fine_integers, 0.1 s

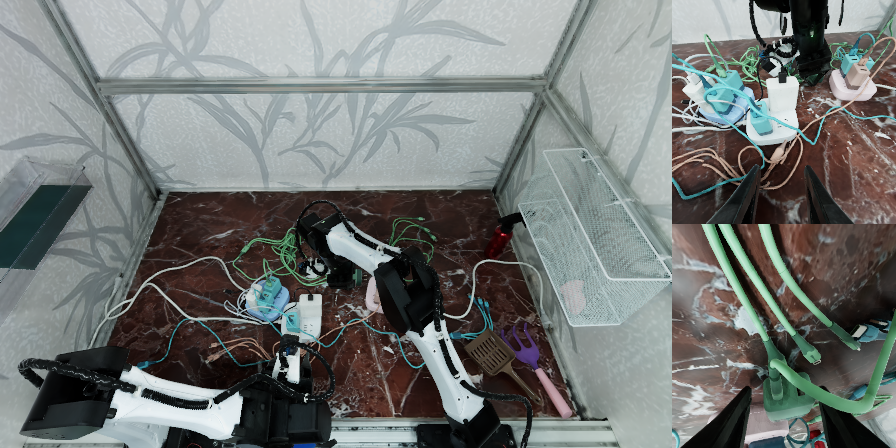R 397 -69 24, 15 -27 -95, 98 -5 17, 60. L 149 50 104, 87 -14 -47, -17 -99 -1, 40. Camera -130 -42 889, 64 1 -77, 0 -100 -1
39727,-6935,2376,20758,19276,-1046,6041,14881,4979,10407,26195,-2283,15741,3966

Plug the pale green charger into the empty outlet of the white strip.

39773,-6873,2562,20782,19281,-979,6170,14881,4933,10422,26172,-2257,15732,4002
